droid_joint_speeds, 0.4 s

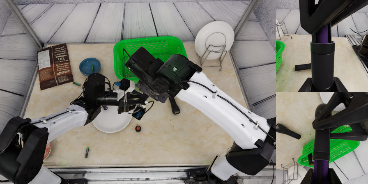R joints 47 98 108 -80 18 -101, 290 -74 260, 45 4 -89, 51 81 30, 21. L joints -31 99 51 31 61 11, 285 -37 187, -6 -99 -16, -100 5 6, 27. Camera -24 -5 800, 49 -3 -87, -8 -100 -1

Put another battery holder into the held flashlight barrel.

[0.04, -0.01, -0.09, 0.04, -0.01, 0.03, 1.00, 0.00, 0.00, 0.00, 0.00, 0.00, 0.00, 1.00]
